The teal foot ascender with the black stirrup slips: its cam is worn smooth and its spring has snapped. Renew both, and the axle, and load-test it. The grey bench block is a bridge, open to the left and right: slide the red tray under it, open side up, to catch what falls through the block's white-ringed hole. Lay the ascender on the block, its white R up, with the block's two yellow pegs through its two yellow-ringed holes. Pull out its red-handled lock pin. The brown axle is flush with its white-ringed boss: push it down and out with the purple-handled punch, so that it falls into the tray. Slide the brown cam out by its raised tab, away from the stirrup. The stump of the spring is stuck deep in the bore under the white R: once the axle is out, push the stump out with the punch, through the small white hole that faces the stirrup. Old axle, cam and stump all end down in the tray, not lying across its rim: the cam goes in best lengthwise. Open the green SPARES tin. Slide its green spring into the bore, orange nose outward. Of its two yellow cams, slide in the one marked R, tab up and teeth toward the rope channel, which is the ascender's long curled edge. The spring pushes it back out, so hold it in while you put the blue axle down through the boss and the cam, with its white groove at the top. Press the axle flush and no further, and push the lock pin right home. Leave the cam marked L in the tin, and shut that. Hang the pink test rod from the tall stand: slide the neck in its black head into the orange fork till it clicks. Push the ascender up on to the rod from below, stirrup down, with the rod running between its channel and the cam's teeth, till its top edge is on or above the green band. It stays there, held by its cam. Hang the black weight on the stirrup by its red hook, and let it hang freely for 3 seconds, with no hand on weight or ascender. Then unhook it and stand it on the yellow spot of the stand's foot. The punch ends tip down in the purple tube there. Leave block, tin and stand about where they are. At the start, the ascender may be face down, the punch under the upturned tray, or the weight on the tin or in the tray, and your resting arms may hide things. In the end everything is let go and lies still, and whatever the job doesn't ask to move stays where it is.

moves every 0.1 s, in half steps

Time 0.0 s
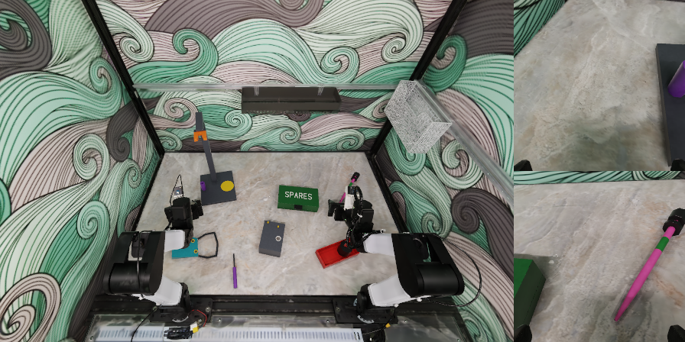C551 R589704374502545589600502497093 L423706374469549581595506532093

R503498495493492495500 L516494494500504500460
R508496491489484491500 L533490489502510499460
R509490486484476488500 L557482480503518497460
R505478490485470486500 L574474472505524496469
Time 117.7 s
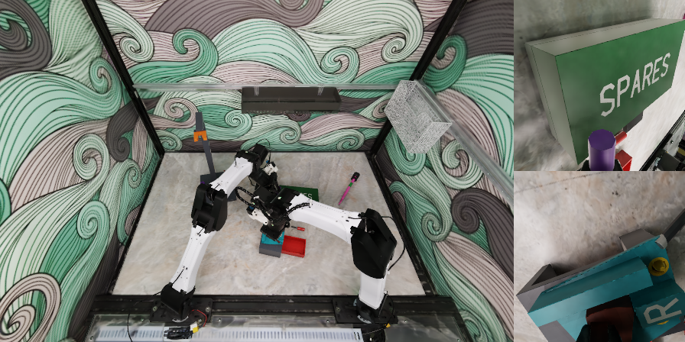C551 R514703337491599507557499582012 L525704383566574484572432485013

hold
R498498494
R495498488
R493498477
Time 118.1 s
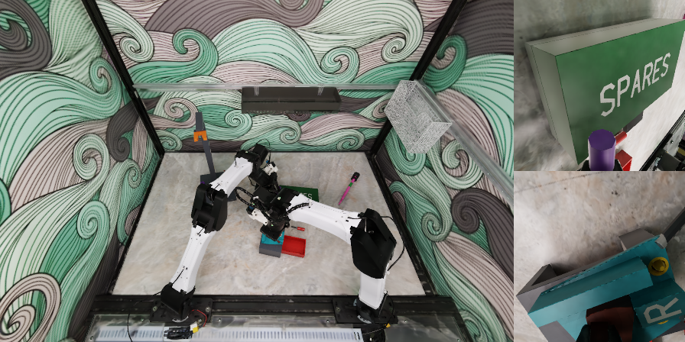C551 R514703337492599508558498582012 L525704383566574484572432485013

R491498465
R491498465
R494500463
R500498463
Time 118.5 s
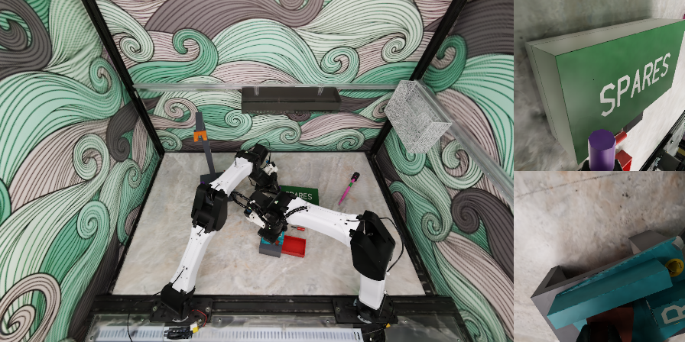C551 R512703335492599509557497582012 L525704383566574484572432485013

R501498462
R500498460494500502500
R501498465494500502500
R504498465494500502500
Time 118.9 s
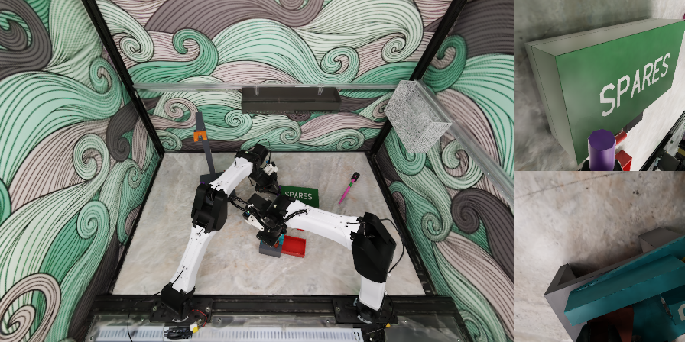C551 R511703332492599510558497582012 L525704383566574485572432485013

R504498462494500502500
R504498462494500502500
R505498466494498502500
R506498473494498502500
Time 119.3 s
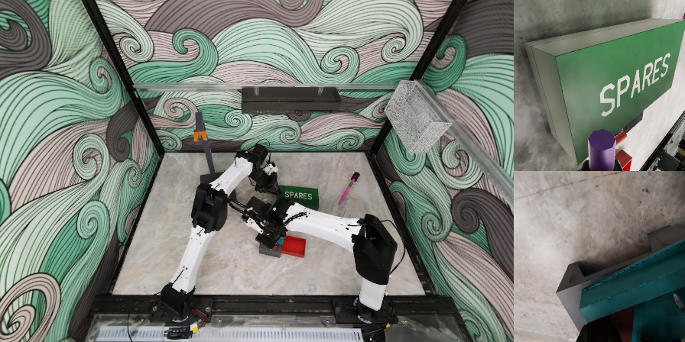C551 R511703330492599510558497581012 L525704383566574485572432485013

R510498478494498502500
R510498478494498502500
R510498478494498502500
R510498478493498501500
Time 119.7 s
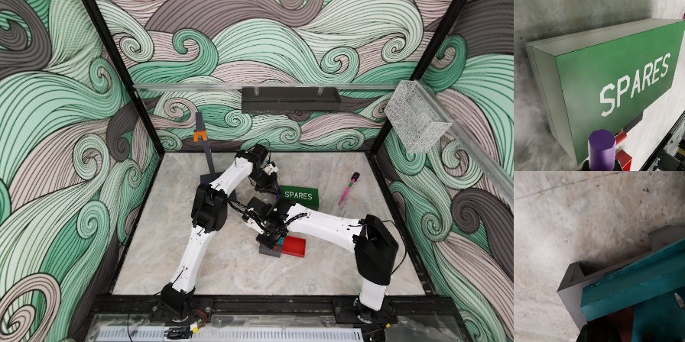C551 R511703329491599510558497582012 L525704383566574485572432485013

R508498479493498501500
R507498486
R506498489
R503498495
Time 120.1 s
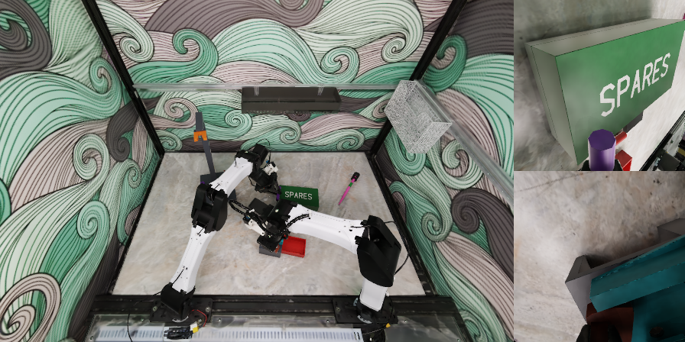C551 R511703327490599507557500582012 L525704383566574485572432485013

R503498497
hold
hold
hold
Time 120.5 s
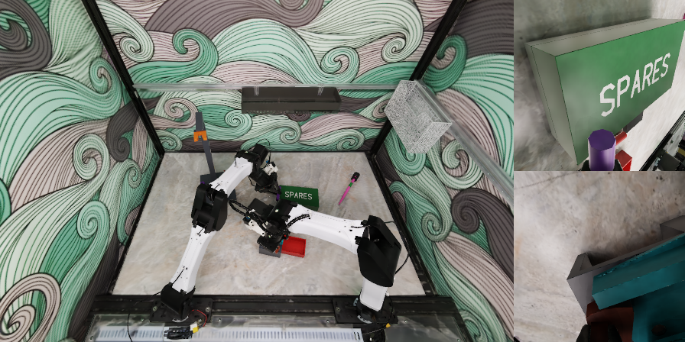C551 R511703327490599507557500582012 L525704383566574485572432485013

hold
hold
R501490492
R502480477503496500500
R517470464504488505500
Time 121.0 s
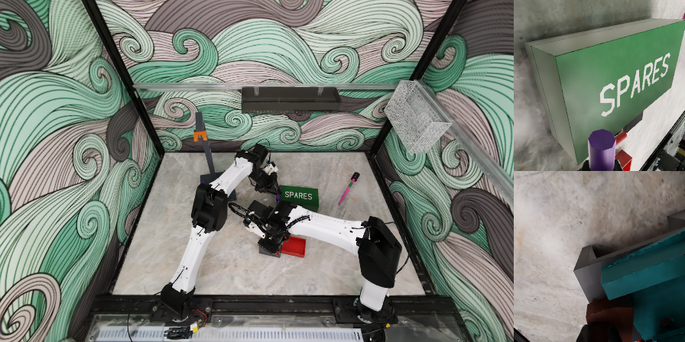C551 R512703324492600505556500583012 L525704383566574485572432485013

R528460459508484512500
R550462472512478516500
R560472487513472521500
R542484503513476518500
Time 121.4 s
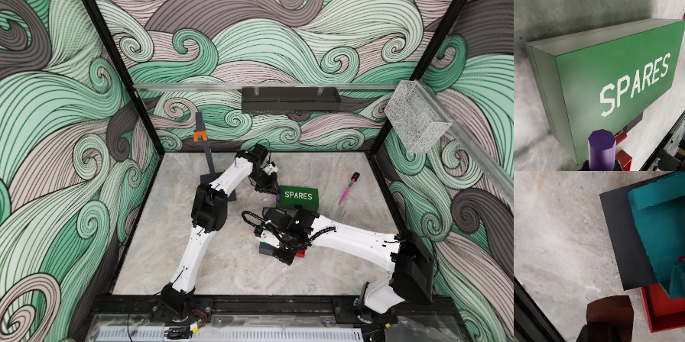C551 R524699315487599504547502588012 L525704383566574485572432485013

R538494522514472519500
R536498532516468521500
R533508553516468521500
R519510571516470521500
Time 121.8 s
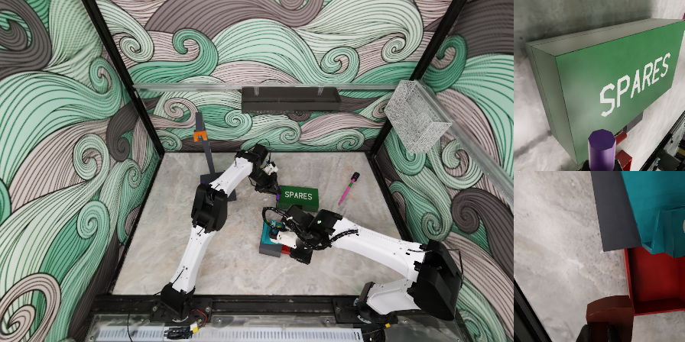C551 R534700317481598504537503593012 L525704383566574485572432485013

R502514584516472521500
R496520586516472518500
R487534573513476515500
R480544560512480511500
